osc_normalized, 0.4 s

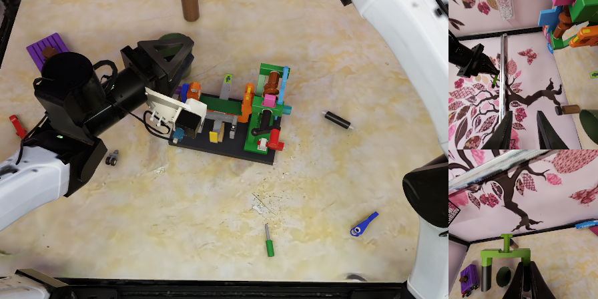R 517 -64 357, 87 14 -47, -1 -96 -30, 11. L 370 82 248, 68 -74 -3, 7 10 -99, 33. Camera -2 12 712, 41 1 -91, 1 -100 -1

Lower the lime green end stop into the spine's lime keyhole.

[-0.560, 0.134, 0.014, -0.054, 0.101, -0.140, 1.00, -0.107, -0.159, 0.060, -0.039, -0.215, -0.010, 0.28]
